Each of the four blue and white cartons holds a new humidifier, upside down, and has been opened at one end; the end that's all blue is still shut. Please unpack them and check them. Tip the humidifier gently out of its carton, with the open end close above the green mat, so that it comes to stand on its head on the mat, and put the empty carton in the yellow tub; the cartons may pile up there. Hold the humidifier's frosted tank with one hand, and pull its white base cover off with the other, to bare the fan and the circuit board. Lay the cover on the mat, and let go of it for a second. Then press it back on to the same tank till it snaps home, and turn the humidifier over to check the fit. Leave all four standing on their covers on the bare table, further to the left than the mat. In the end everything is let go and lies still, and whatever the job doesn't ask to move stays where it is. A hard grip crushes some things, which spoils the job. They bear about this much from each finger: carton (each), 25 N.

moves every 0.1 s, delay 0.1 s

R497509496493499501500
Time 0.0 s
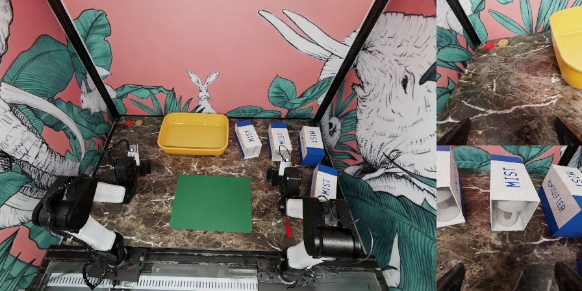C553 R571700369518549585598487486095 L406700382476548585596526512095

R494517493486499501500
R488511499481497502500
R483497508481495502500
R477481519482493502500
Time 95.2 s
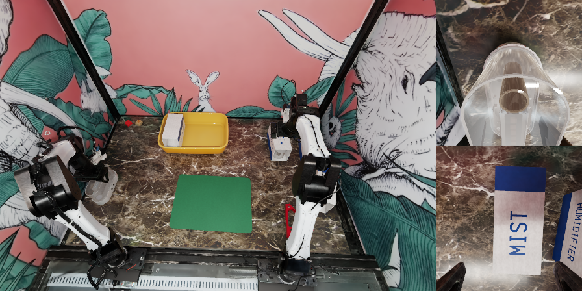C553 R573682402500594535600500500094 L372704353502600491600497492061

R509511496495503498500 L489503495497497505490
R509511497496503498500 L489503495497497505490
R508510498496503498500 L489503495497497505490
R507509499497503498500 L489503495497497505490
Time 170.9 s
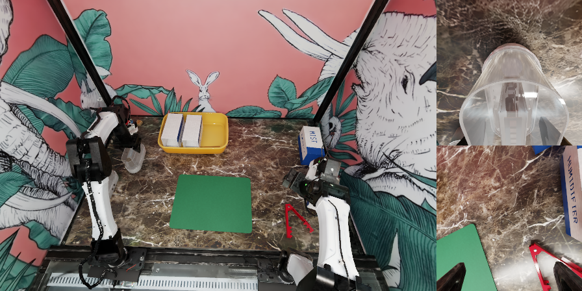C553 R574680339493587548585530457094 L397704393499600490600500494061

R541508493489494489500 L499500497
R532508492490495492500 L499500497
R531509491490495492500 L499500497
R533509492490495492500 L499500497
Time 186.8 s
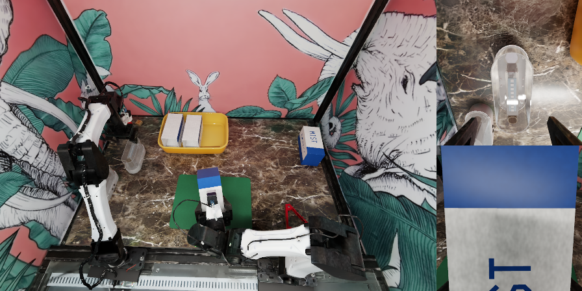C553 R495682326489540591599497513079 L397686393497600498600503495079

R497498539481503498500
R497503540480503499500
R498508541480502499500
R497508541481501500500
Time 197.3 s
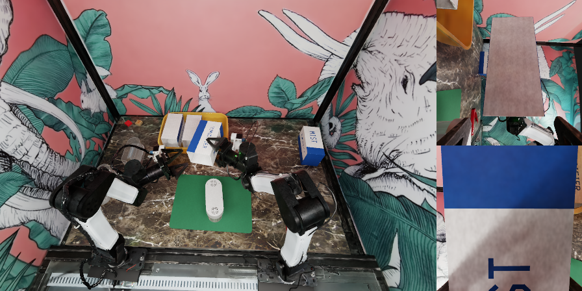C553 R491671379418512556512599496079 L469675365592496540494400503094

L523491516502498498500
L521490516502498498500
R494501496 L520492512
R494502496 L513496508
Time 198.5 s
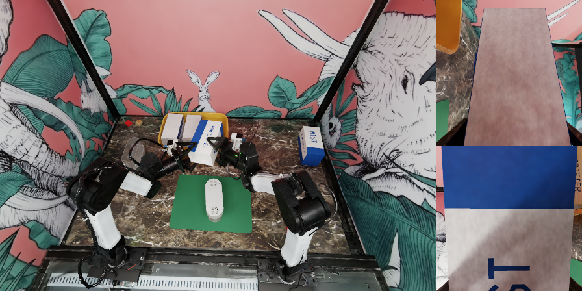C553 R491671379418512557512599497079 L483672372591493540492400502094

R501502501 L503501503
R501502501 L502500502
R501502501 L502500502
R501502501 L501499501
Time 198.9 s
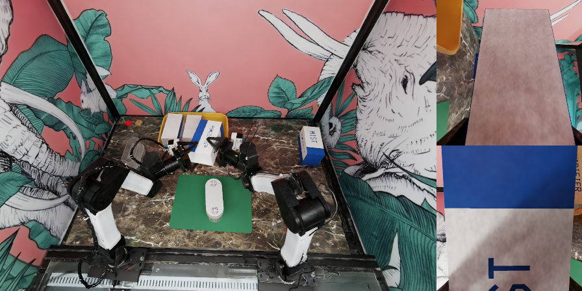C553 R491671379418512557512599497079 L483672373591494541492400502094

L501499501
hold
hold
hold
L500500501500500501495
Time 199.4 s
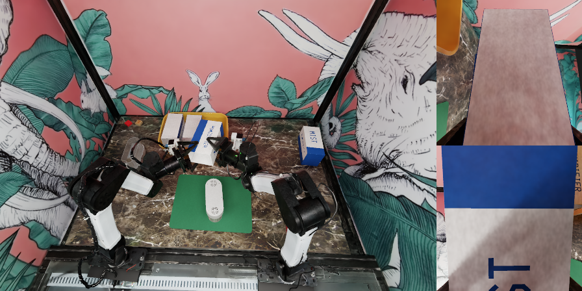C553 R491671379418512557512599497079 L483672373591493541492400502094

L500500500500500501495
L500500500500500500494
L500499500500500500494
L500499499501500500494
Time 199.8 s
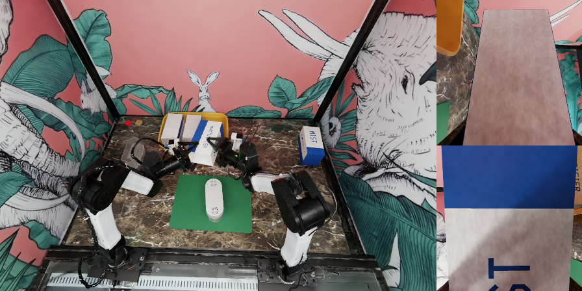C553 R491671379418512557512599497079 L483673373591494541493400502087

L500499499501500500494
L500499499500500500494
L500499499500500500494
R500497500 L500499499500500500494
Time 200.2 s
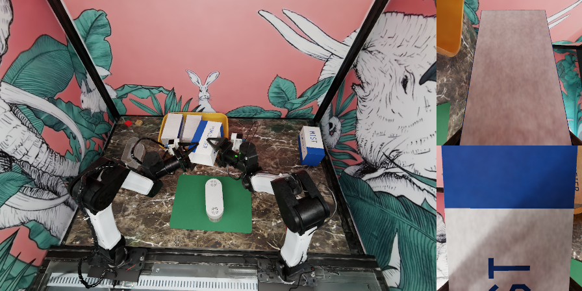C553 R491672379418513557513599496079 L483673373591494542493400502079

R500497500 L500499499500500500495
R500497500
R500497500
R500497500 L500499499500500500507
R500497500
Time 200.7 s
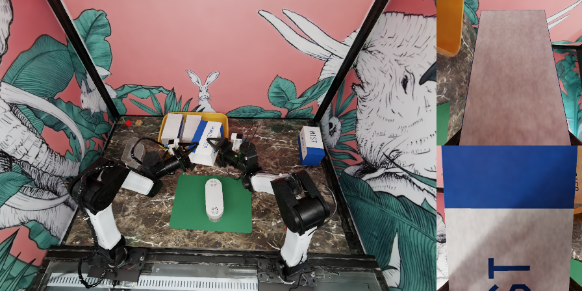C553 R491672379418513557513599496079 L483673373591494542493400502079

R500497500
R500497500
R500497500
R500497500
R500497500
R500498500
R500498500
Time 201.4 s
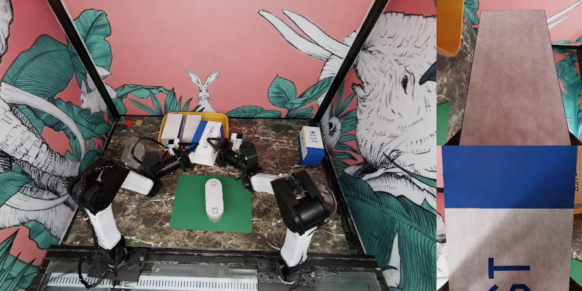C553 R491672379418512557512599496079 L483673373591494542493400502079

R500498500
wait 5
R500498500501500500517
R499498499501499501517
R503498495501499500511 L500504500499500501500
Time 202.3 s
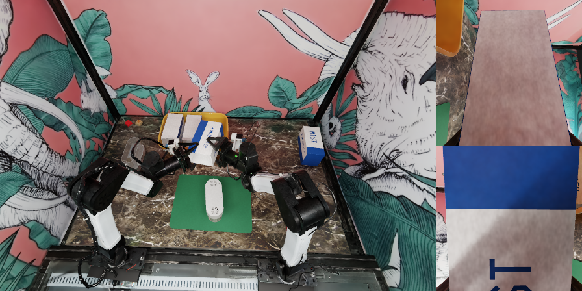C553 R491671379418512557512599496089 L483673373591495542493400502079

R507499491500498500500 L499507502499500502500
R519503483500499498500 L500514506498500507500
R530507476499500496500 L500520511497499512500
R525506481499501496500 L500518511497498511500
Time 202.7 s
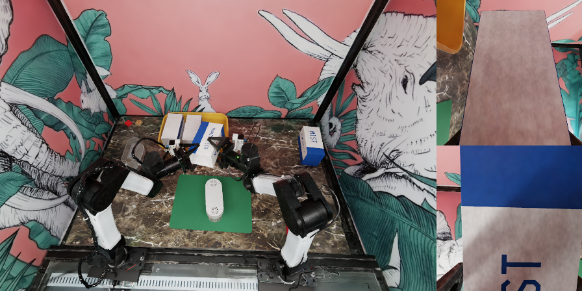C553 R494671377418512556513599497095 L484674372592497540495400503079

R524505479501502493500 L500516520499497514500
R523509474502503490500 L499516528500496517500
R523512473501504490500 L497519532499495518500
R521514470501504487500 L495517535500494519500
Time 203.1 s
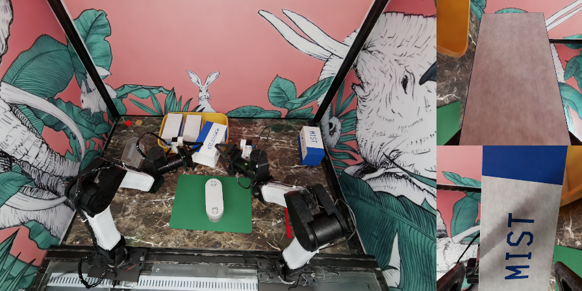C553 R501671369420515558518598499095 L486675375592506539506400502079

R518524467499505484500 L495511535502494519500
R517533464496506482500 L496506534504495518500
R516535462496506480500 L496504533505495519500
R514536460496506479500 L495506531504495519500
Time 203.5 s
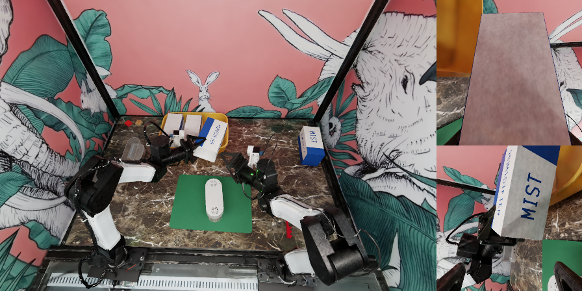C553 R507671359425520563529596504095 L487677384588520542521402501079

R514538461495506479500 L494508529504496519500
R517539461495507477500 L494509528504496519500
R520541461495509476500 L494511526503496520500
R520541464494509477500 L494513524502495519500
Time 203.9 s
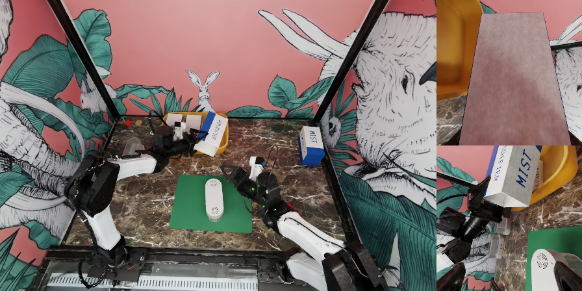C553 R509673347431528567543590507095 L487675390584531546536407496079

R523540462495510475500 L495516522502495521500
R525539462497512474500 L496518521502495523500
R524538468497511476500 L497518518502496520500
R522535468499512476500 L498515516502497522500
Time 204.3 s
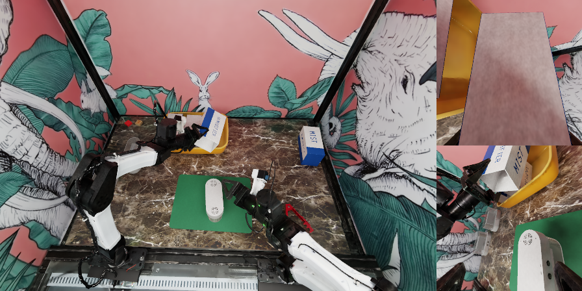C553 R512674334440534572557582509095 L486675396575542550552415494079

R520532467501512474500 L498515516503496525500
R510534462501509473500 L498513518504496528500
R509533466503508472500 L498513518504496530500
R508534478503510470500 L496515517503495531500
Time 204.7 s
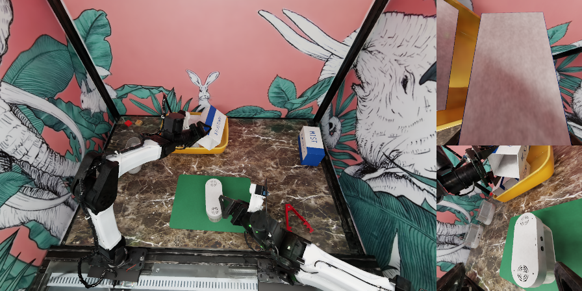C553 R510676321445537575568572514095 L488675399564554554568427492079

R507532485505511469500 L494517517503494532500
R504527493506513469500 L493518517503494532500
R501520497508513471500 L492518517503494532500
R500516501510513473500 L492517517503494532500
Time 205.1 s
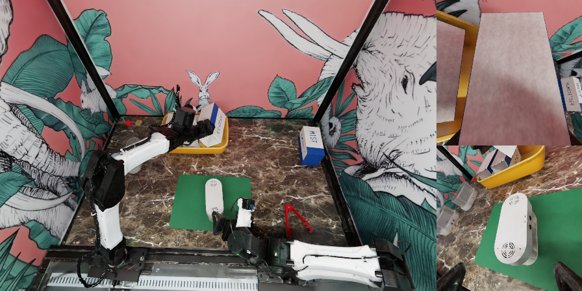C553 R506685313459549577586548515095 L489675403547566559585448491079

R500514502510512473500 L491516517503494533500
R500514501511511473500 L492514516503494532500
R499512501511510474500 L492514516503494532500
R499513500511509474500 L495514517504495529500
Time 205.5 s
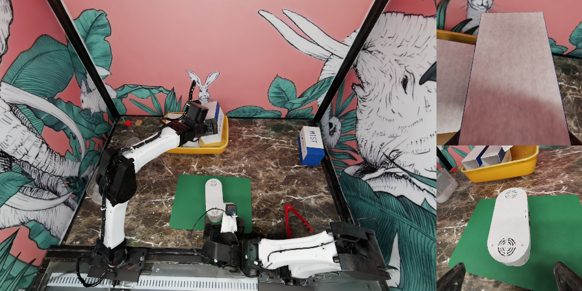C553 R500691312478552583597523512095 L490675407527572564596472491079

R500512500511508474500 L497514517504495527500
R506507501509506480500 L499524517502496522500
R512503502508505486500 L500531517501496517500
R518500502506504490500 L496544513498497513500
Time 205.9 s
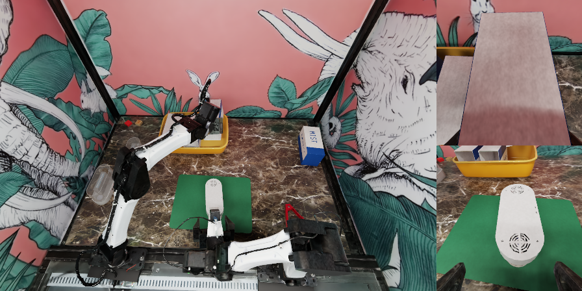C553 R495694311490550586600506507095 L493676412511572568599492492079

R515500502505503491500 L493551510496497511500
R513500501505502492500 L493550509496497509500
R512501501505501492500 L494538508498498506500
R510501501504501492500 L493538508498498505500
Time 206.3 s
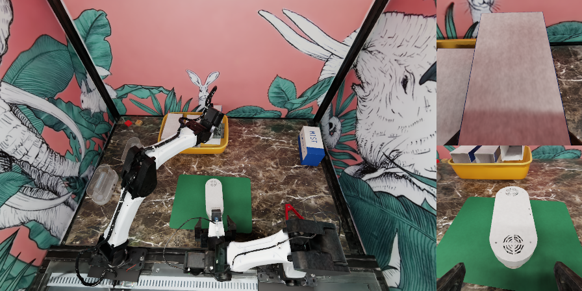C553 R497694312493548588600504505095 L493687413505575566600499493079

R509501501503501494500 L493535507498498505500
R506501501501500495500 L494534508498498504500
R503500500 L494535507497498504500
L494534506497498504500
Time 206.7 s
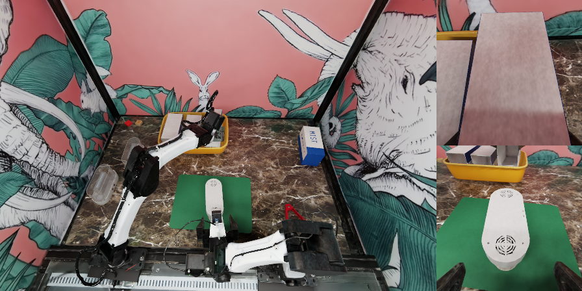C553 R499694312497546589600498505095 L493692413504576565600501493079

L494532506497498504500
L493530506498498503500
L493530506498498503500
L493529506497498503500
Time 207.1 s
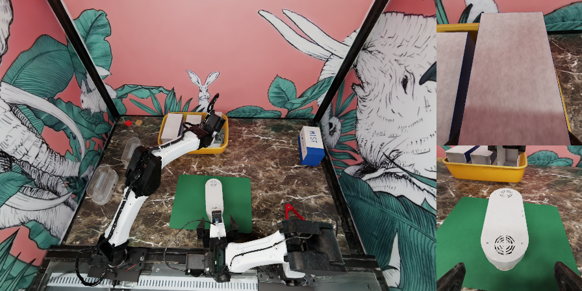C553 R499694312497546589600498505095 L493696413504577564600502493079

L493528506497498503500
L493525506498498503500
L493521506498498503500
L493520506498498502500
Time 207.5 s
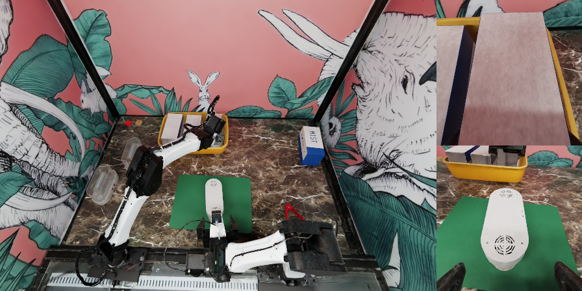C553 R499694312497545589600497505095 L493698413503577563600502493079

L493520506498498502500
L493519506498498502500
L493519506498498502500
L493517505498498502500
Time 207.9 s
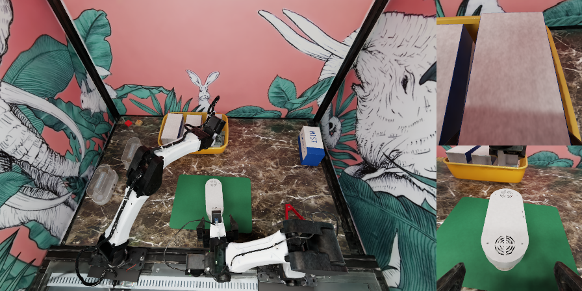C553 R499694312497545589600497505095 L493700413503578563600502493079

L495509504
L497503502
L497502501
L497502500
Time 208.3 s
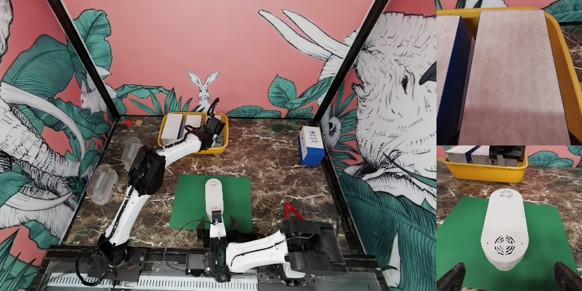C553 R499694312497545589600497505095 L492703414501578563600503494079

L497501499
L498501499
L498501499
L498501499
hold
L498501499
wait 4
L498501499499500501514
L498502498499500502512
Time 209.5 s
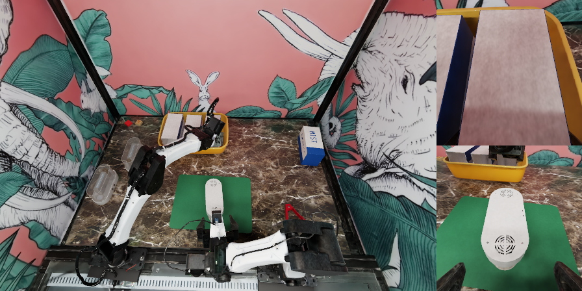C553 R499694312497546589600497505095 L491703414501578562600504494081

L498497496499500502507
L501491495
L503475493
L505459493504499498500
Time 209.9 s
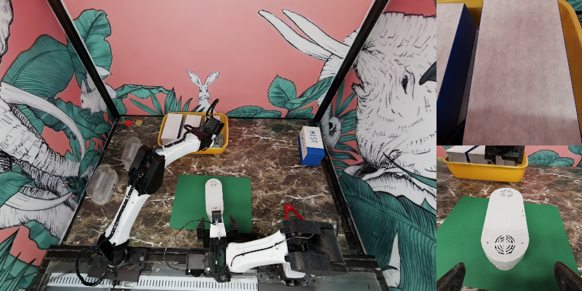C553 R499694312497546589600497505095 L489705412497581558600507494090

L506447483505499496500
L507435475507498494500
L507437464506499493500
L508448455503499494500
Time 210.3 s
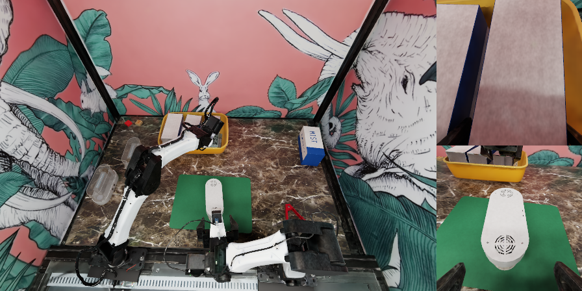C553 R499694312497546589600497505095 L487699408495582557600508496090

L507466456501500496500
L505481455497499497500
L503487453494499497500
L503486450493498496500
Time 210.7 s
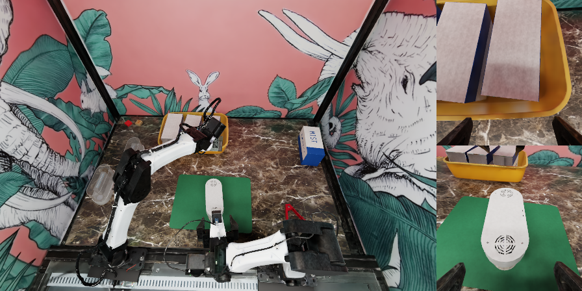C553 R499694312497546589600497505095 L488692395496584554600507497090

L505482462496499495500
L508481460494499494500
L511484457491499493500
L511487448488499493500
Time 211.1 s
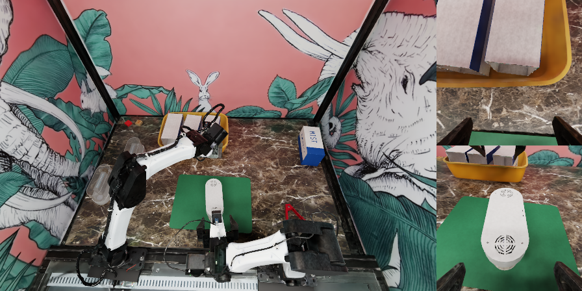C553 R499694312497546589600497505095 L487691384494588548600507499090

L511486459491500493500
L511484457490500493500
L511485455488499492500
L512486449486498492500
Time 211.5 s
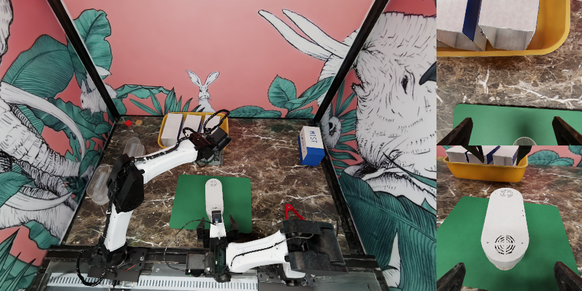C553 R499694312497546589600497505095 L489691373495593537600506500090

L516484444485499491500
L516481443485499490500
L515480445485498490500
L515480446486498490500
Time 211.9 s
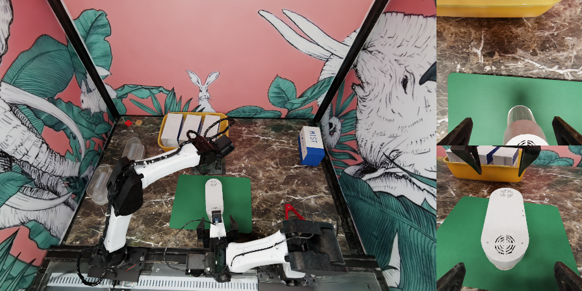C553 R499694312497546589600497505095 L491691357497598519600503502090

L515481447486499491500
L515482450487499491500
L512483463491500492500
L510483468493500493500
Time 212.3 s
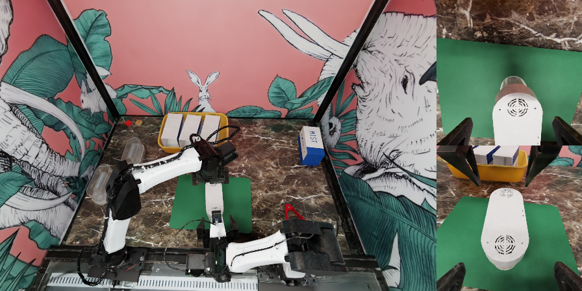C553 R499694312497546589600497505095 L494691345500600508600500503090

L508484471494500493500
L508484471494500494500
L507485472494501494500
L505487475495501495500
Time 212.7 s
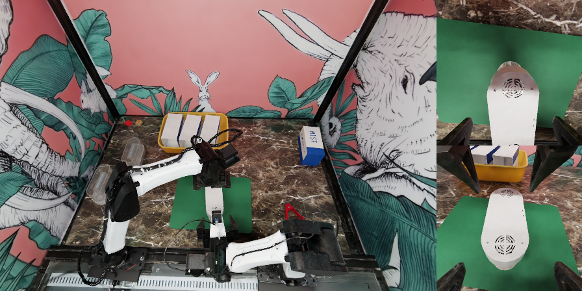C553 R499694312497546589600497505095 L495690340502600502600498505090

L505487477496501495500
L505487478496501495500
L504488478496501495500
L503489478496501496500
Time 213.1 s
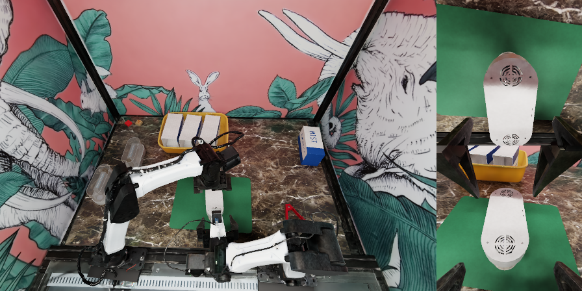C553 R499694312497546589600497505095 L496689336503600498600497505090

L503489480497501496500
L503489483497502496500
L502488485498502496500
L502488487499501496500
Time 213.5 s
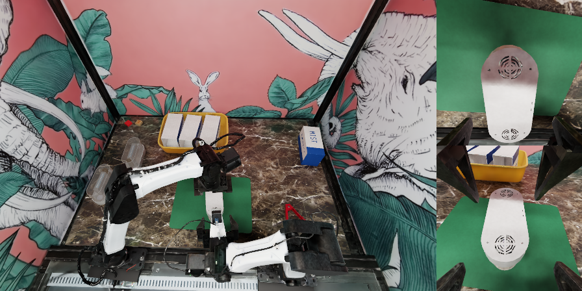C553 R499694312497546589600497505095 L497689334503600496600497506090

L502489488499501496500
L502489488499502496500
L502490490500502496500
L502494494
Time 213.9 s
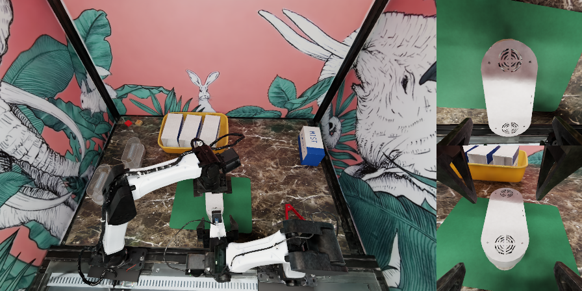C553 R499694312497546589600497505095 L497687331506600495600494505090

L501499498
L501502500
L501502501
L501502501
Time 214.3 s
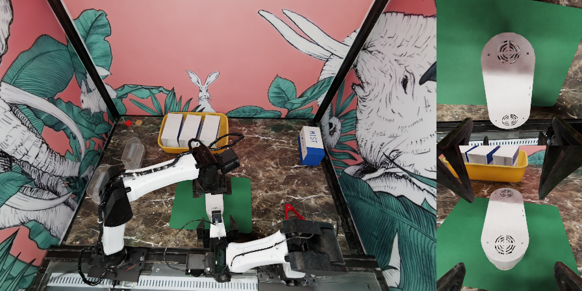C553 R499694312497546589600497505095 L497686330507600495600494504090

L501502501
L501501501
L501502501
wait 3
R490500504504499504500 L501505500500499501504
R481499509508497508500 L502510500
R485511516513498504500 L502520498498499503500
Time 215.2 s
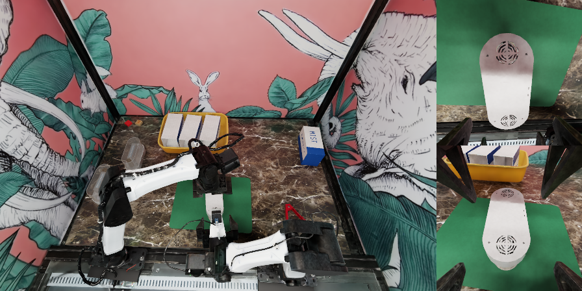C553 R498694312495545589600500506095 L497686330507600495600493504092

R492520520515499500500 L501528497497500505500
R496521521514500497500 L501530496497500506500
R495516518513500500500 L500529496497500505500
R490507516512501505500 L500524496498500504500
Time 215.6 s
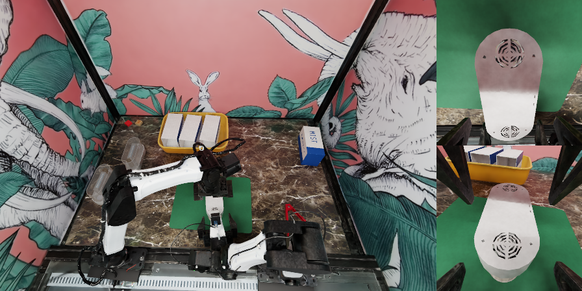C553 R499704317494537593599494509095 L497692330504600493600497505093

R491505514511501506500 L500520497498500504500
R493503513509502506500 L501518498498500503500
R495500511508502506500 L500517498498500504500
R495499509507502506500 L499516497498500503500
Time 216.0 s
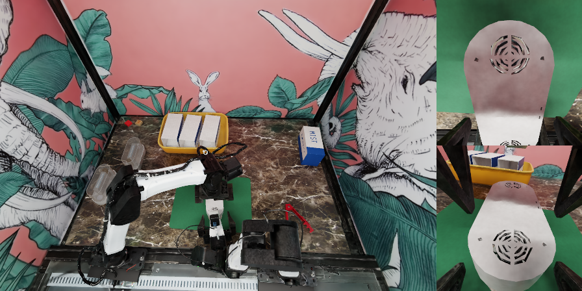C553 R498708320493529595599494509095 L497697329502600492600499505093

R497500508506501505500 L499514497498500503500
R499502508506502504500 L499514497498500503500
R500502508505502504500 L499514497498500503500
R499501507505502504500 L499513497498500503500
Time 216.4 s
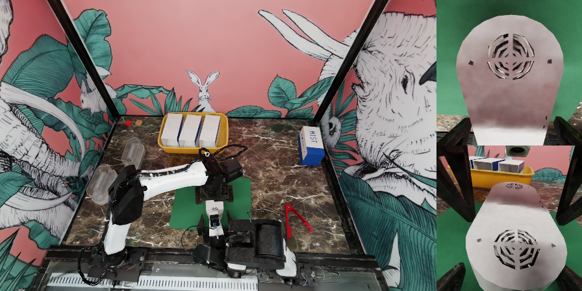C553 R497710322493525597599495509095 L498699329501600491600500505093

R499498505503501504500 L499511497498500503500
R500497504503501503500 L499509497499500503500
R501497503502502502500 L499508498
R501499503 L499507498
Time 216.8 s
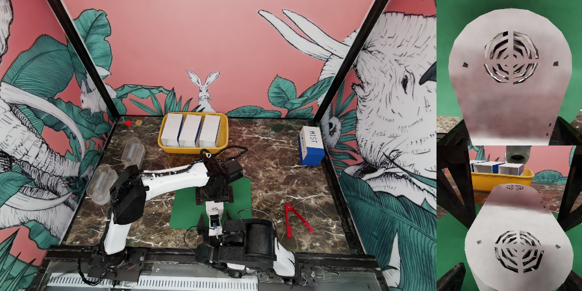C553 R497710323492522597600497509095 L498700328500600491600501505093

R502501503 L498507499
R501501503 L498506499
L498503499
hold
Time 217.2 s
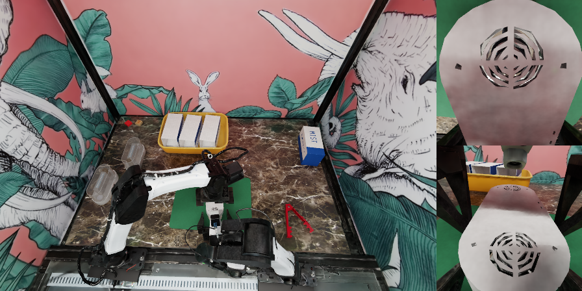C553 R497710323493521598600497507095 L497702328498599490600502505093

hold
hold
hold
hold
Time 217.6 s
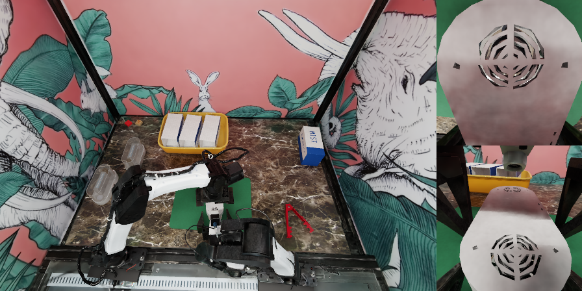C553 R497710323494521598600498507095 L497702328498599490600503505093

hold
R500500500500500500460 L499500500500500500460
R500500500500500500460 L499500501500500500460
R500500500500500500460 L500499501500500500460
R499500499499499500460 L502499501500500499460
